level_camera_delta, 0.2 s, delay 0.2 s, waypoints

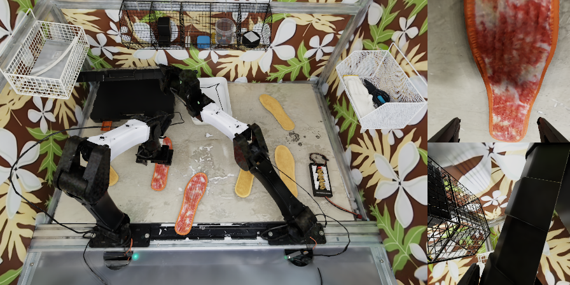R -194 650 721, -70 -2 71, -31 91 -28, 40. L -201 825 403, -4 100 -3, 100 4 -4, 78. Camera 871, 2 85 52, 100 -2 0

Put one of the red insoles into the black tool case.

R500500500500500500496 L514493501502502495499
